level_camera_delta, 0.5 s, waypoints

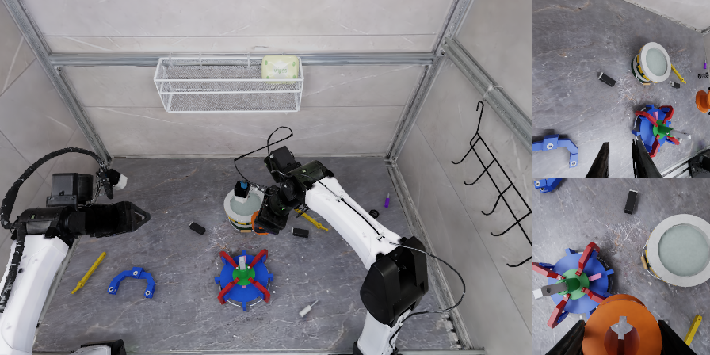R -7 684 442, -44 89 13, 28 0 96, 62. L -309 637 413, 41 74 54, 89 -45 -7, 19. Camera 885, 0 76 65, 100 0 0

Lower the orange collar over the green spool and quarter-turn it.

R470452418500464504490 L500500500500500500499
